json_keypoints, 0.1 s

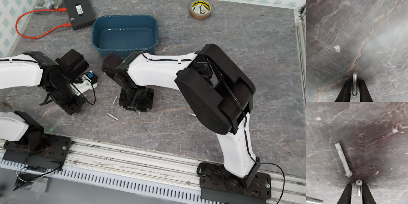R 178 21 15, 0 0 -100, 7 -100 0, 15. L 139 233 13, -3 1 -100, -51 -86 0, 16. Camera -112 -89 728, 41 8 -91, 18 -98 -1
{"right": {"points": [178.5, 21.1, 134.6, 176.8, 38.7, 14.6, 179.2, 4.0, 14.6]}, "left": {"points": [141.8, 231.5, 133.1, 129.7, 218.0, 13.2, 148.0, 248.6, 13.2]}}

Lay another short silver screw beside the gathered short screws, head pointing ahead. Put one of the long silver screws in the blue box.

{"right": {"points": [176.3, 18.2, 130.8, 174.7, 32.3, 10.4, 177.1, -1.4, 11.2]}, "left": {"points": [144.0, 231.3, 132.2, 134.6, 216.6, 12.2, 152.3, 246.1, 12.1]}}
